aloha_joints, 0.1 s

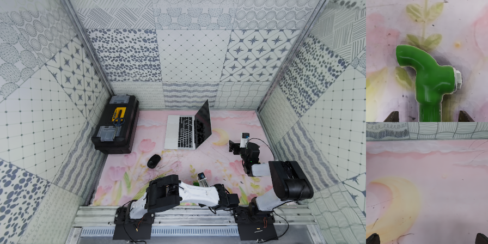R joints -1 91 22 47 -3 2, 393 -295 77, 92 5 -39, 3 -100 -5, 91. L joints -87 121 87 -64 -27 -107, 101 -51 30, 42 16 -89, 33 -94 -2, 56. Camera -105 61 907, 63 -1 -78, -1 -100 0
[-1.517, 2.114, 1.516, -1.120, -0.476, -1.870, 0.61, -0.013, 1.582, 0.380, 0.816, -0.050, 0.033, 1.00]

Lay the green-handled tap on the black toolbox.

[-1.504, 2.117, 1.492, -1.086, -0.498, -1.859, 0.60, -0.013, 1.582, 0.380, 0.816, -0.050, 0.033, 1.00]
